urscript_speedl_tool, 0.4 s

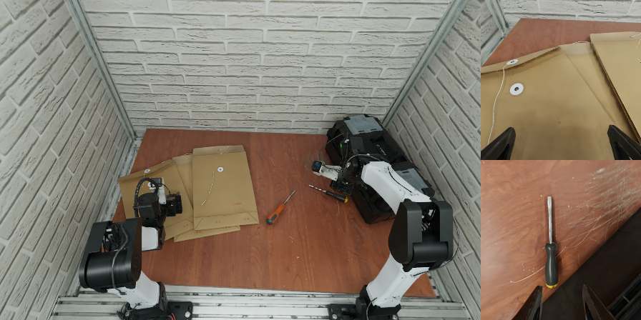R 367 784 526, 5 93 35, 43 -34 83, 41. L -271 830 497, -6 46 89, 100 0 6, 94. Camera 889, 1 78 63, 100 -1 0

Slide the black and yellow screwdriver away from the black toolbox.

speedl(in_tool([0.000, 0.000, -0.001, -0.01, 0.00, 0.01]), a=5) # right
rq_move(146) # right
speedl(in_tool([0.000, 0.000, 0.000, 0.00, 0.00, 0.00]), a=5) # left
rq_move(0) # left
